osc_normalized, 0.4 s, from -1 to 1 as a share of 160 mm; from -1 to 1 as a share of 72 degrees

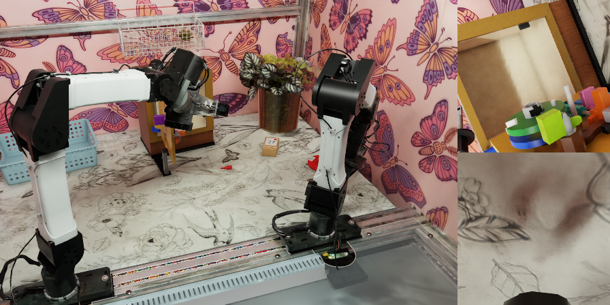R 145 -427 57, 4 20 -98, -87 -48 -13, 37. L 307 -44 265, 80 -27 -53, -44 33 -83, 82. Camera -685 148 715, 82 -26 -51, -30 -95 0

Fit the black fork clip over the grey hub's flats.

[0.179, 0.219, 0.126, 0.031, -0.165, 0.157, 1.00, 0.000, 0.000, 0.000, 0.000, 0.000, 0.000, -0.75]
